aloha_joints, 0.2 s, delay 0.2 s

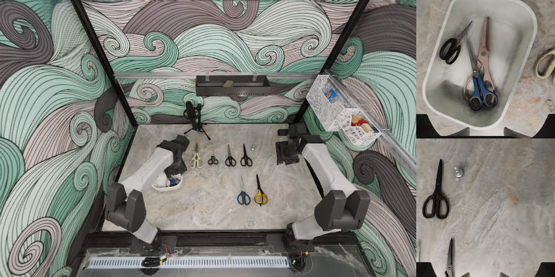R joints -2 88 80 -59 -1 -2, 317 -312 155, 40 0 -92, 1 -100 0, 41. L joints -22 91 76 -66 -17 -47, 273 217 120, 26 22 -94, 45 -89 -8, 48. Camera -124 62 878, 65 -1 -76, -1 -100 0
[-0.377, 1.589, 1.330, -1.152, -0.304, -0.814, 0.64, -0.029, 1.531, 1.398, -1.028, -0.016, -0.035, 0.55]

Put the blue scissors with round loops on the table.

[-0.225, 1.529, 1.323, -1.129, -0.255, -0.743, 0.64, -0.029, 1.531, 1.398, -1.028, -0.016, -0.035, 0.54]
